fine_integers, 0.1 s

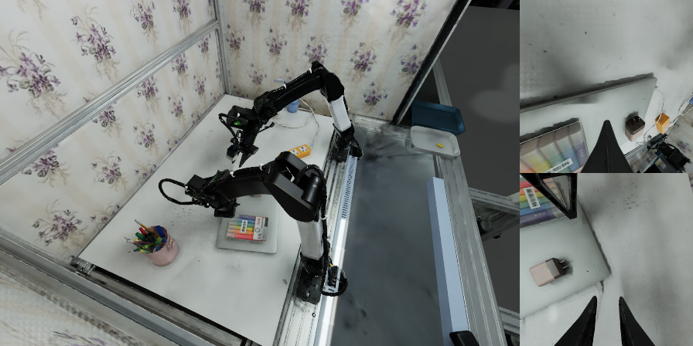R 385 43 105, 24 49 -84, 97 -15 19, 30. L 346 203 56, 12 -45 -89, 24 -85 46, 0. Camera 82 574 770, 23 -59 -77, -93 -36 0
38466,4266,10532,-20988,-18968,-7739,3000,34591,20336,5614,26375,3645,782,0

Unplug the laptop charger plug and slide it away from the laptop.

38002,2543,8263,-17993,-22100,-3821,2972,34592,20345,5609,26380,3646,784,0
